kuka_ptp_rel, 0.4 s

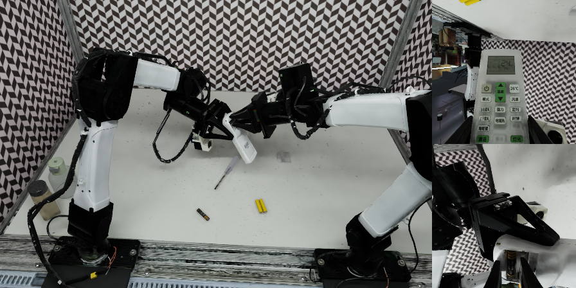R joints 32 78 48 -1 -33 78, 281 -12 204, 30 85 -44, -25 -37 -89, 17. L joints -25 114 83 -49 75 -105, 279 -8 168, -39 -88 -26, 92 -38 -10, 53. Camera -393 4 707, 75 4 -66, 5 -100 0

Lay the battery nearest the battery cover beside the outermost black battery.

R: PTP_REL {A1 0.24, A2 0.08, A3 0.00, A4 -0.35, A5 0.46, A6 -0.18}
R: GRIP(1.4)
L: PTP_REL {A1 -0.04, A2 -0.03, A3 -0.04, A4 0.03, A5 0.11, A6 0.51}
L: GRIP(12.1)
